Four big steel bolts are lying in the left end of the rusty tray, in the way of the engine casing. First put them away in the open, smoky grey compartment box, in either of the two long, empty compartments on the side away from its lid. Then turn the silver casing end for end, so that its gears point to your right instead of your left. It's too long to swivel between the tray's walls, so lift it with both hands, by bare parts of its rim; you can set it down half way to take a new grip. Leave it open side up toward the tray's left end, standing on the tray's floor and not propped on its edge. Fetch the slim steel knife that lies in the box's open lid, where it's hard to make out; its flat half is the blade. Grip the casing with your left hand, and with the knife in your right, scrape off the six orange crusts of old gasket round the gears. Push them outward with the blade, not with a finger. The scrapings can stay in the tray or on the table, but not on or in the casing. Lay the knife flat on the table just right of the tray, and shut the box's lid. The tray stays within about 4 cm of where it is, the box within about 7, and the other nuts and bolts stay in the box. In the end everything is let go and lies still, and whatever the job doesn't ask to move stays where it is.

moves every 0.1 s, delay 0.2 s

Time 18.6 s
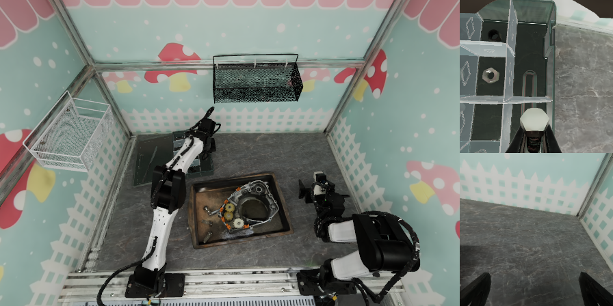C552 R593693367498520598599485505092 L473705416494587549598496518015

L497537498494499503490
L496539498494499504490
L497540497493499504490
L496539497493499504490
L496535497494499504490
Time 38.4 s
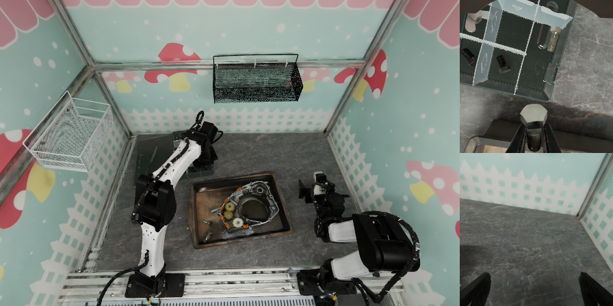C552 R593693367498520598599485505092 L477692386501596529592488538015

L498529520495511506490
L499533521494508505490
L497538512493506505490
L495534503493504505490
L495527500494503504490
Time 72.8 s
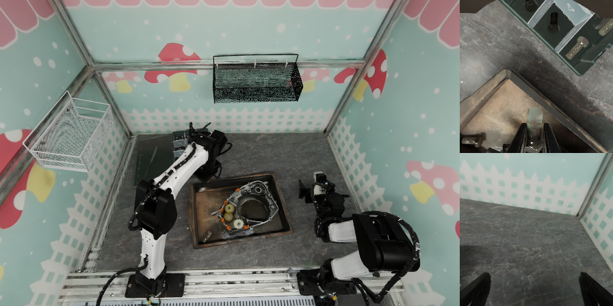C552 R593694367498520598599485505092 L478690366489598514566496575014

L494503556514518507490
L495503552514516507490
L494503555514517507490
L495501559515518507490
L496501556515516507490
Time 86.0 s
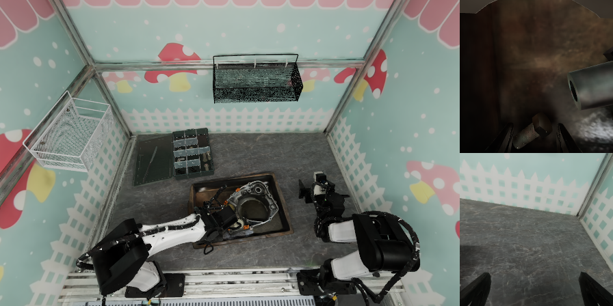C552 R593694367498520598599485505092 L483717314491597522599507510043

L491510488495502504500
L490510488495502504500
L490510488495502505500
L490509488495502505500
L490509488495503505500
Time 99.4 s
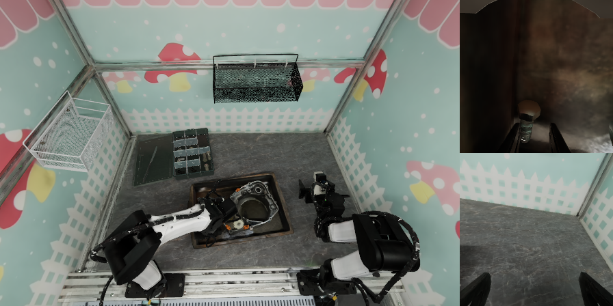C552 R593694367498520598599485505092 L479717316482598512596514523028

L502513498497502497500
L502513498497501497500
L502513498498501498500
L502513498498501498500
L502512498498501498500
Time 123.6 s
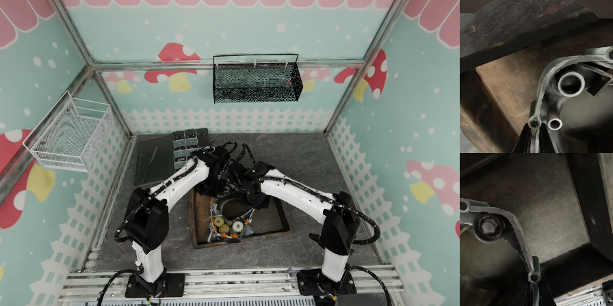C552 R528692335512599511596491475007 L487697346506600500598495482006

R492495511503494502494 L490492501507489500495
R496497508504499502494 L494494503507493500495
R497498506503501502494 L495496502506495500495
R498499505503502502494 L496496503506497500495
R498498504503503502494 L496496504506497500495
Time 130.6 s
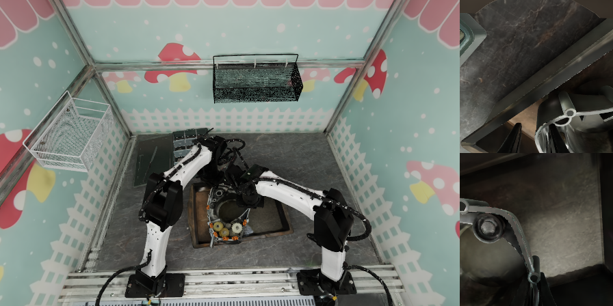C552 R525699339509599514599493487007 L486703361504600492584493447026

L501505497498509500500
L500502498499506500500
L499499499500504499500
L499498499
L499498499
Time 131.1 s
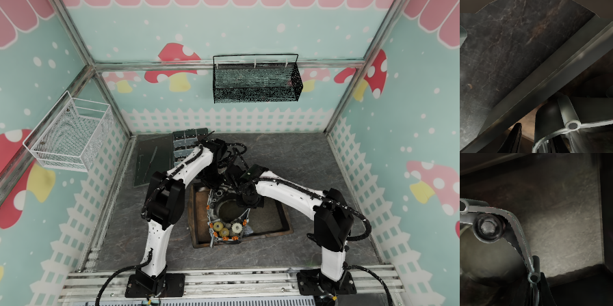C552 R525699339509599514599493487007 L486706359503599488579490440026

L500498499
L500497500
L500497500
L500497500
L500497500
L500497500
L501497499500500500474
L502497498500500500474
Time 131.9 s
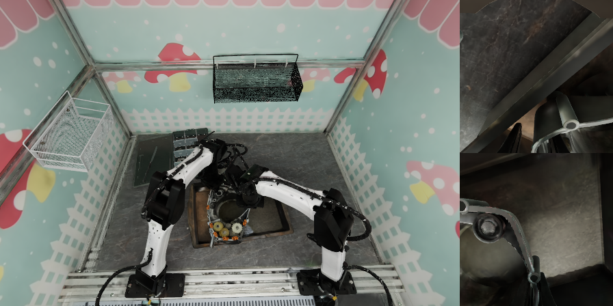C552 R525699339509599514599493487007 L486707359503599488578490439026

L501497500501499501490
L499498501502499501493
L499497501502499501493
L498498501502499501493
L498498502
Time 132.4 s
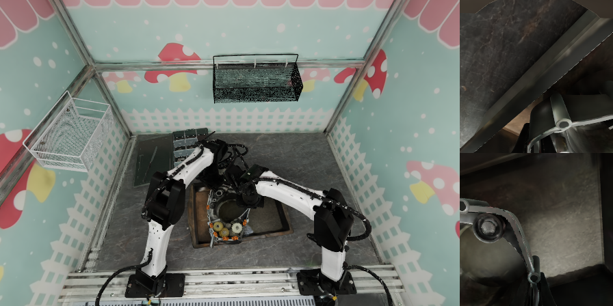C552 R525699339509599514599493487007 L487706358504599487578488438007

L498498502
L499498501
L499498501
L499498501
L499497501
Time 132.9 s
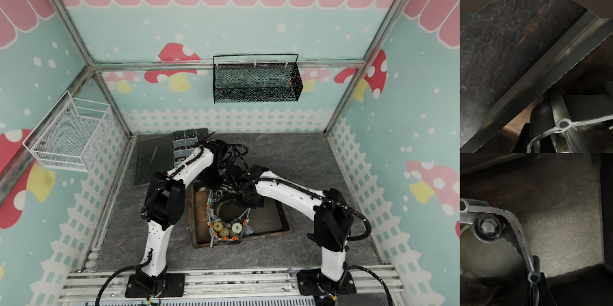C552 R525699339509599514599493487007 L487706358504599488578489438007

L499498501
L500498501
L500498501
R500480500 L500478500499501500494
R500460500499500500494 L499458500499503499494
R498452507499492500494 L493450496499496500494
R498453510498484500494 L487452487498488499494
R495473511497477500494 L481472477496479500494
R493485514498474501494 L478483472495475501494
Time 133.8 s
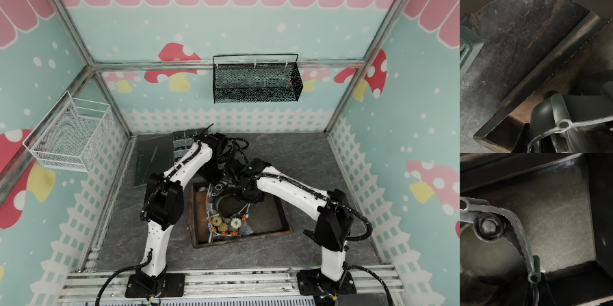C552 R524690341508598517599493489007 L486697361504600493578492438007

R492492515498472501494 L479489471495473501494
R492495518499472501494 L482491473497473500494
R491495521500472501494 L484490475499473500494
R489494522501472502494 L485489476500473500494
R488494521501473502494 L488488476501473500494
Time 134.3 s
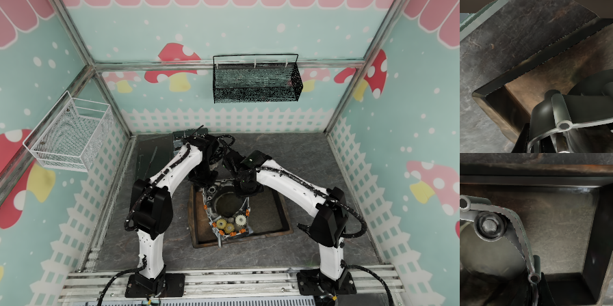C552 R521687345503599517598493520006 L479694353505600492593493464007

R487494521501473503494 L489489476501473500494
R487495519501473503494 L491490475500473500494
R486495519501473503494 L493490475500473499494
R486495517501473502494 L496491474500473499494
R486494516500473502494 L499491473500473499494
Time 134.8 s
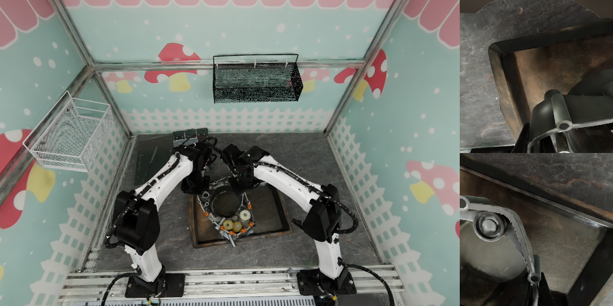C552 R514687352494598517584496555006 L472693344504600495600496500007

R486494514500473502494 L502491473500473499494
R487495513500474502494 L505491473500474499494
R487496510500474502494 L507492473500474498494
R486496509500474502494 L509493473500473498494
R486496508500474502494 L511493473500473498494
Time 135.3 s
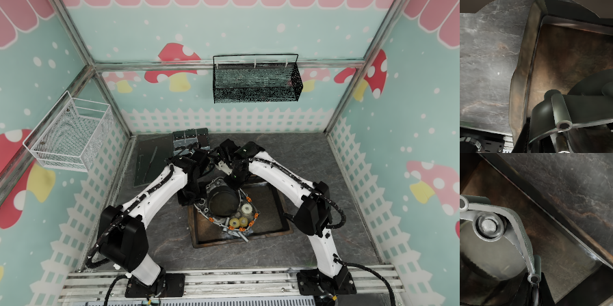C552 R508687355487598513563498577006 L470692335502600498595499530007

R486495507501474502494 L513493474500473498494
R486495505500474502494 L516493474500473497494
R485496504500474502494 L517493474499473497494
R484498501500474503494 L519495474499473497494
R485501499499475503494 L520497474499473497494
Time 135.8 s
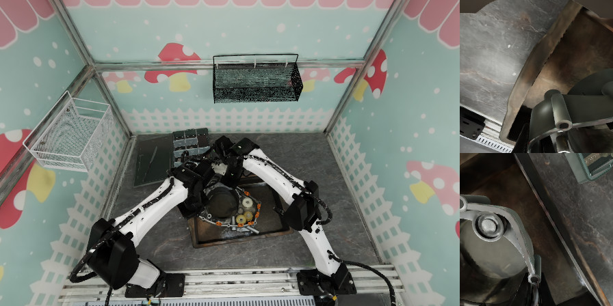C552 R501688357482598508534499594006 L472692325499600500580501560007

R486508496499475503494 L522504475499473497494
R485514496499475503494 L523510477499473497494
R491512498499482502494 L519508485499480496494
R492512499499484502494 L519509488499482496494
R492510500500485503494 L519508491500483497494
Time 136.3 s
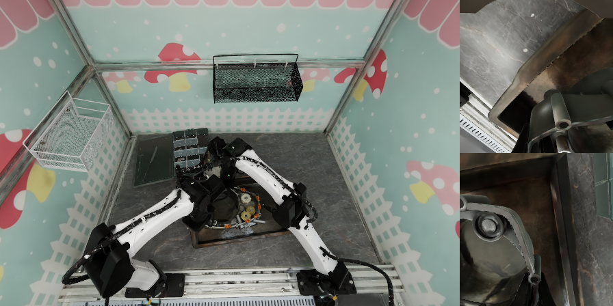C552 R495692355479598499499501600006 L478696315497600499555502583007

R494509500500485503494 L521508493501483496494
R497507502500488502494 L519506496501486496494
R499509503500493502494 L515508500500490496494
R500509505500496502494 L512508502500493497494
R503509505 L511508504500496497494
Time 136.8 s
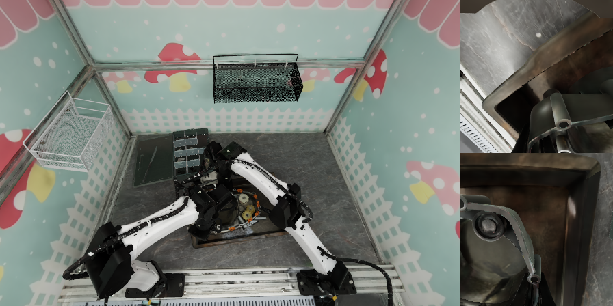C552 R492696353478597495485502599006 L481699311497600499543502590007

R505502508 L512506506502497496494
R507501508 L512506507502498496494
R506504509 L511509506502498496494
R507506508 L511510506501498496494
R507506508 L512509506501498496494
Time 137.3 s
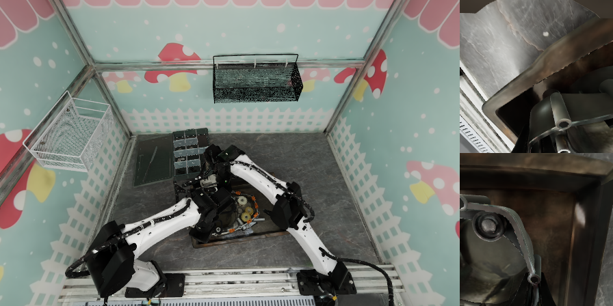C552 R490700352476597493482503598006 L481701310496600498541504591007

R507506508 L512508506501497496494
R507506508 L512508506501498496494
R507506508 L512508506501498496494
R508506508 L512508506500498496494
R507505508 L512508506501498496494
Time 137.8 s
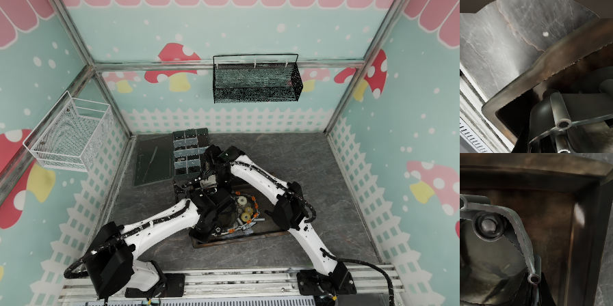C552 R490700352476597494483502598006 L481702310496600498541503591007

R507505508 L512508506501498496494
R507505508 L511507506501498497494
R507505508 L510506506500499497494
R506505506 L509504505
R503504504 L507502502
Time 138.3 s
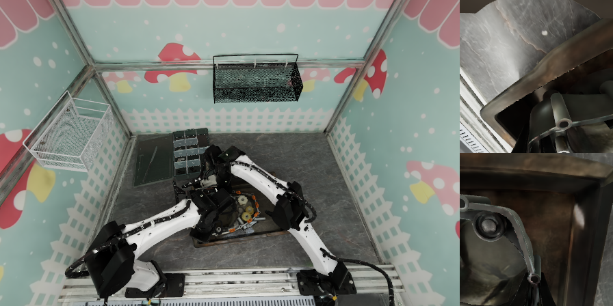C552 R491700353477597495483501598006 L482703311497600499538502592007

R501503502 L504500501
R500503502 L502500500
R500503501 L502500500
R500503501 L502500500
R499503501 L502500500
R499503501
R499502501
R499502501
R499502501
R499502501
R499502501
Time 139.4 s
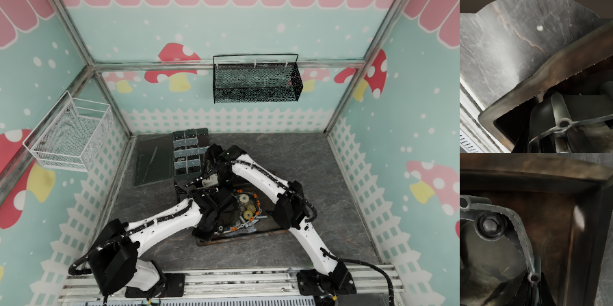C552 R492700354477597495482501598006 L483704312499600500538501592007

R499502501
R499502501499500500522 L502499500500501499522
R499501501500500500522 L502498500500501500522
R499481499503500503518 L500481499499502500517
R493458490508497505500 L492463494498503504500
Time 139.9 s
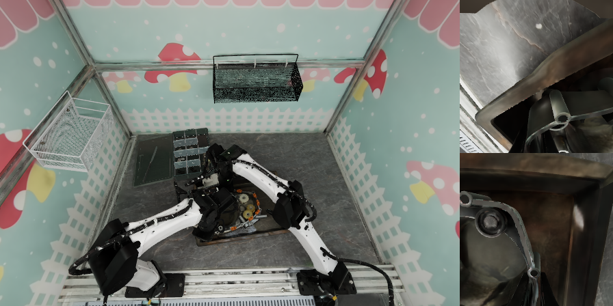C552 R493701355476597493484503599018 L485704313501600501537499593019

R497444494512499507500 L486450498499505505500
R499431496514501510500 L481445501500507505500
R504439499514507511500 L469459511504511507500
R508456503512512510500 L457472519506515509500
R507474503508513507500 L451486514505517513500
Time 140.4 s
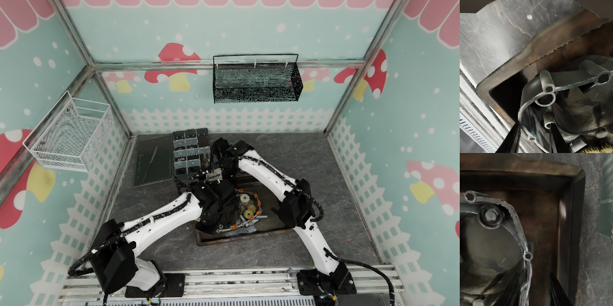C552 R495693358471596500487496599027 L488694316506600502535496594028

R504482508508514508500 L449491514505519514500
R503483510509515508500 L450492515506521514500
R504480508509514508500 L452493515506520513500
R504474511510515509500 L451494517507521514500
R504472513511516510500 L453495518507522514500
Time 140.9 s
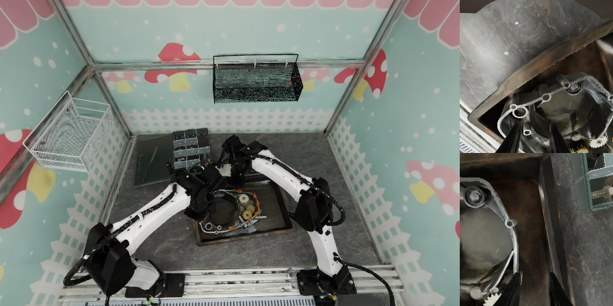C552 R503691361467594510506492599027 L477691328503599511544489589028

R504474510510515509500 L456495516506521514500
R505476510510516509500 L456494518507522514500
R504476511511517510500 L457494519507522513500
R504476510510516509500 L459494517507521513500
R504475513511516509500 L460494518507521513500
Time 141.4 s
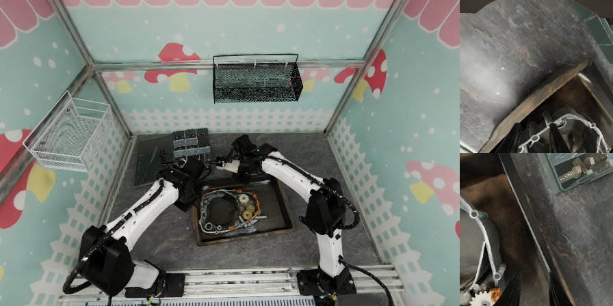C552 R510691367465591522527487595027 L464691339499598522558483580028

R504474515511517510500 L461494520508522513500
R504475512511515509500 L463494518507521513500
R505474512511516509500 L463494520507521513500
R505473513511517509500 L465494521507522512500
R504473512511516509500 L467496519506520512500
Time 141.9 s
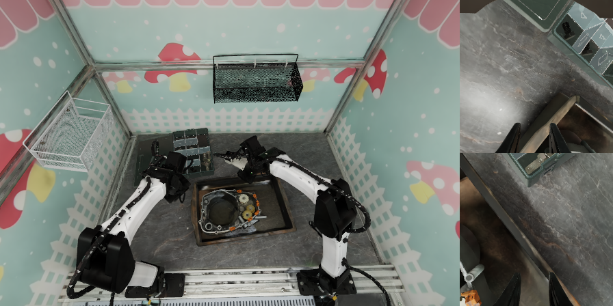C552 R517692372467588533548485587027 L451692351496594533570479568028

R506474514511516509500 L469499520505521512500
R506474514512517509500 L470501522505521511500
R505474513511516509500 L472501521505520511500
R505473514512516509500 L471500522506520511500
R506472515512517510500 L473500524506521511500
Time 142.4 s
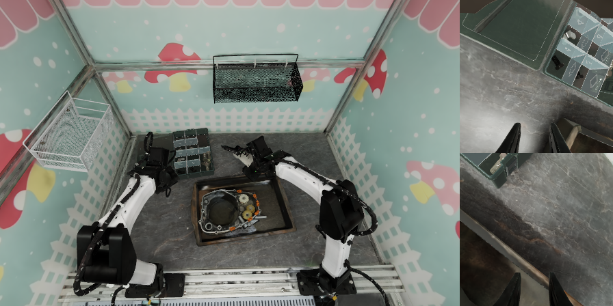C552 R524692378471585544566485574027 L439691362495589545581477554028

R505472514512516509500 L474500522506520510500
R506472514512517509500 L473501525506520510500
R506471515513517509500 L473497528508521510500
R505472514512516509500 L476495528509520510500
R507471515513517509500 L475493531511520511500
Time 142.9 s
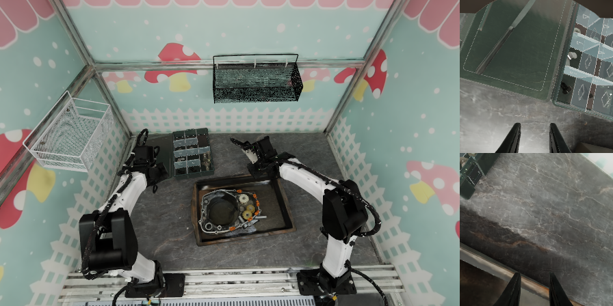C552 R530693383476581553581486558027 L427696372498586552589479540028

R507470516513518509500 L474491534512521511500
R506472514513516508500 L475491533511520510500
R507471515513517508500 L474492533512519510500
R508473515513518508500 L474494533512520511500
R507474515512517508500 L477494531512519510500
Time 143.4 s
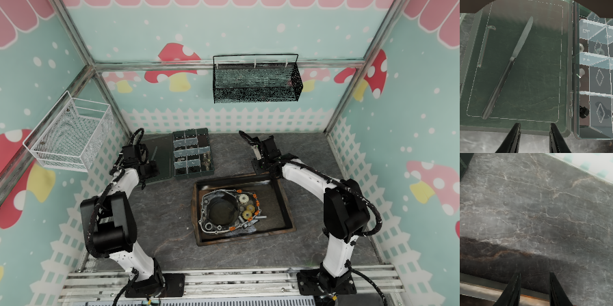C552 R537693389484577561592488538027 L416700382503580559595480523028

R507476514512516508500 L477495530511518510500
R505478513511515507500 L480493527511517510500
R503480511510514506500 L483492525510516510500
R500482510509512505500 L486491521509515509500
R497484509509509504500 L489490516508513508500
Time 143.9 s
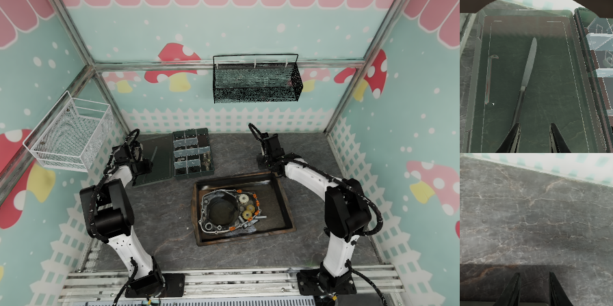C552 R543691394493573568598492518027 L406705392508574567598483507028

R498484510509509504500 L493487511506510507500
R498484510509509504500 L497486506504508507500
R498484510509509504500 L498485505503506506500
R497484510508508504500 L499486504502505506500
R496483511509508504500 L498487503502505506500
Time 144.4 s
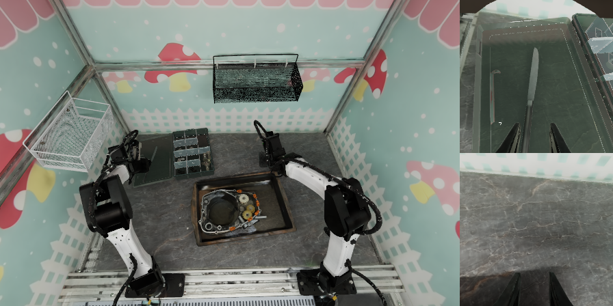C552 R547691396499571570600495507027 L403706396512571570599485498028

R496481511509508504500 L498488503502505506500
R495479511509507504500 L499490501501504505500
R492477510509505503500 L500494498500502503500
R489476509509503502500 L501497497
R488478507509501502500 L501497497
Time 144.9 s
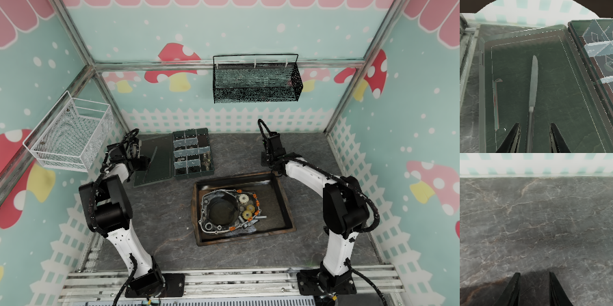C552 R550693398504571570600497498027 L402704398511569571599490494028

R487479506508501502500 L500496498
R487479506508500502500 L500496499
R490481505507501501500 L499495500
R490484504506500501500 L499495500
R493489502504500501500 L499495500
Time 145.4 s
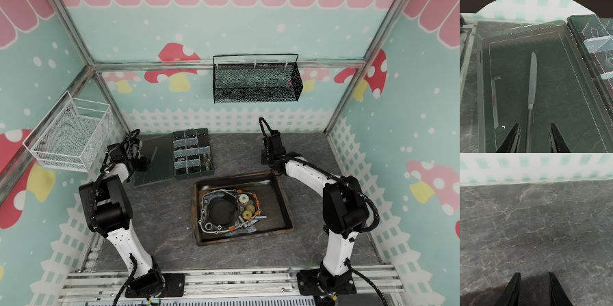C552 R550690400505568573600499495027 L403704397512570570599490493028

R497492500 L499496500
R500494500 L499498500
R500495500
R500495500
R500496499
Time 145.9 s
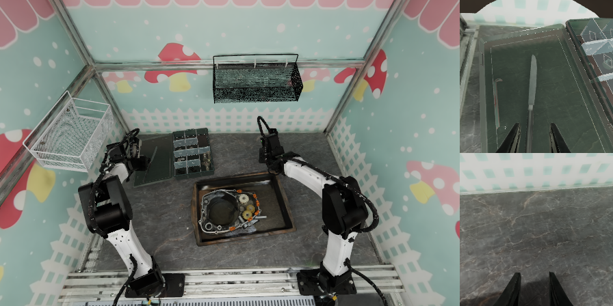C552 R548688400505566575600499494027 L402703397511570571599491493028

R500497499
R500497499
R500497499
R500498499
hold
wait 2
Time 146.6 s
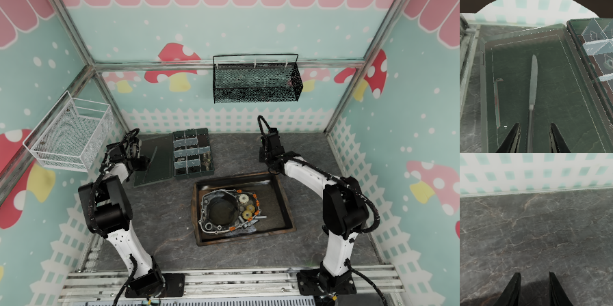C552 R548687400504565576600500494027 L402703397511570571599491494028

hold
R500502499
R500502499
R500502499
R500502499
R500502499
R500502499
hold
L500512505500501500500
L500522508
L499530511499502500500
L499536510498502499500
L500531508498502499500
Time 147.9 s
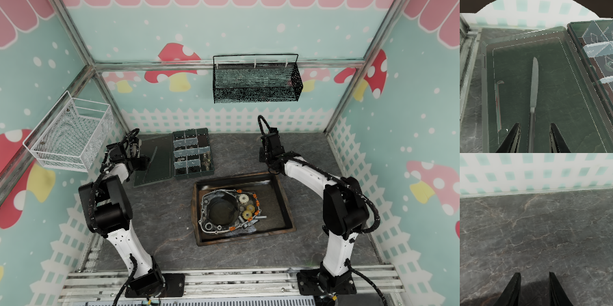C552 R548687400504565576600500494027 L402704398510569572599492494028

L500521508
L500515507
L500515506
L501518504
L502521502
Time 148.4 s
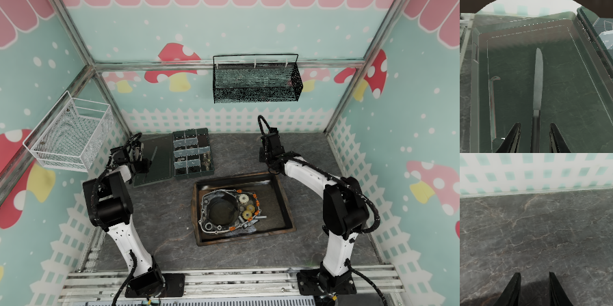C552 R548687400504565576600500494027 L401712400511569571599491494028

L502522501
L502523500
L503521499498502499500
L503518499498502499500
L503515499498502499500
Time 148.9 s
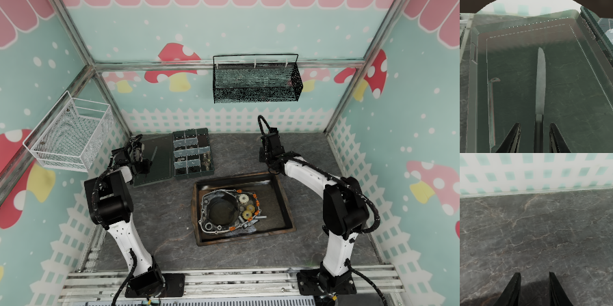C552 R548687400504565576600500494027 L401714401510569572599492493028

L503514499
L503514499498502499500
L503514499498502499500
L503513499498502499500
L503507499
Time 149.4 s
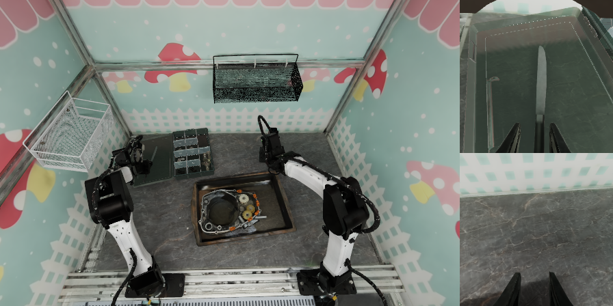C552 R548687400504565576600500494027 L401717401511569572599492493028

L502504499
L502504499
L502504499
L502504499
L501504499
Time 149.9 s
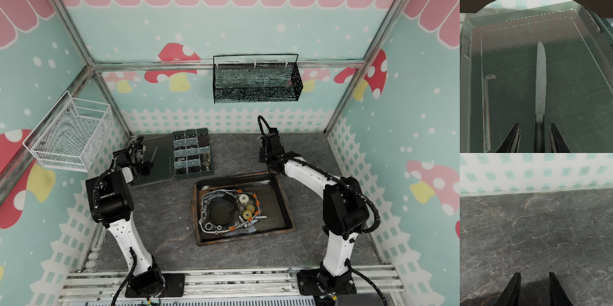C552 R548687400504565576600500494027 L401717401512569572599492492028

L501504499
L502503499
L501503499
L501503499
L501503499
L503505498498500500472
L505506498498500500472
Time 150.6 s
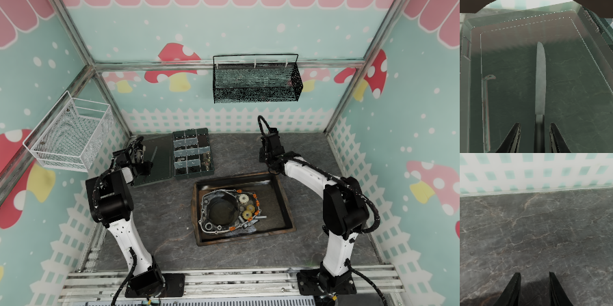C552 R548687400504565576600500494028 L401717401512568572599491492028

L501505498498499501489
L499506497498498501490
L499506497498498501490
L499506497498498501490
L499506497498498501490
L499506497498498501490
L499506497498498501490
L499506497498498501490
L500505497
L500505497
L500505497
L500505497
L500505497
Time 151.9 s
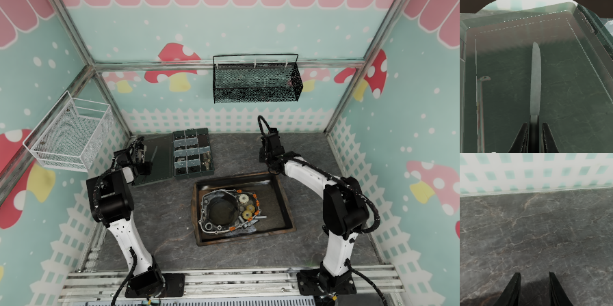C552 R548687400504565576600500494028 L402717402514568572599491490011

L500506496
L500481499503499502490
L499457502508499503490
L500434505512499505490
L501412508517500506490
L499414511518500505490
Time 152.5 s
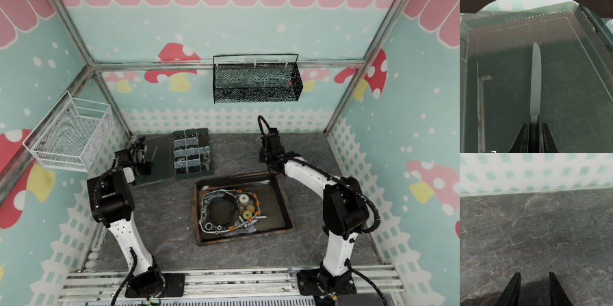C552 R548687400504565576600500494028 L403717401511569571599493491011

L496425512517500504490
L508437512515500503490
L520442513514500502490
L532435515515500502490
L538435516515500502490
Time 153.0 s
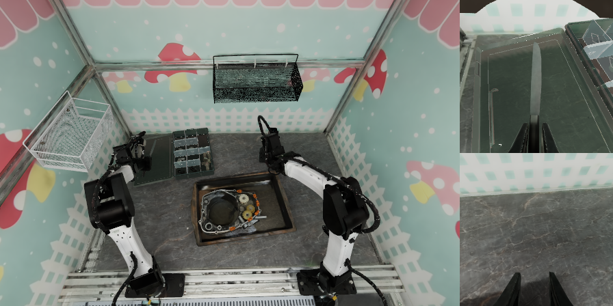C552 R548687400504565576600500494028 L405706402509565575600497491011

L537438516516499501490
L535445514514497500490
L522450512514497500490
L522449514514497500490
L525448516515496500490
